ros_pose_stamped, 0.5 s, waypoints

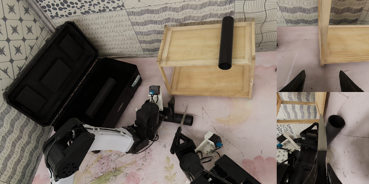R 320 -33 64, 84 48 -24, -20 -14 -97, 18. L 476 42 50, 92 -12 -37, -11 -99 4, 61. Camera 0 -205 866, 50 36 -79, 19 -93 -30
right_pose: {position: {x: 0.3200, y: -0.0328, z: 0.0645}, orientation: {x: -0.686, y: 0.389, z: -0.313, w: 0.529}}
right_gripper: {position: 0.0183}
left_pose: {position: {x: 0.4764, y: 0.0424, z: 0.0503}, orientation: {x: 0.828, y: -0.037, z: 0.557, w: 0.048}}
left_gripper: {position: 0.0609}

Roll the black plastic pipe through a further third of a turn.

right_pose: {position: {x: 0.2846, y: -0.0510, z: 0.0949}, orientation: {x: -0.695, y: 0.373, z: -0.305, w: 0.533}}
right_gripper: {position: 0.0000}
left_pose: {position: {x: 0.4668, y: 0.0453, z: 0.0222}, orientation: {x: 0.850, y: -0.051, z: 0.524, w: 0.036}}
left_gripper: {position: 0.0604}
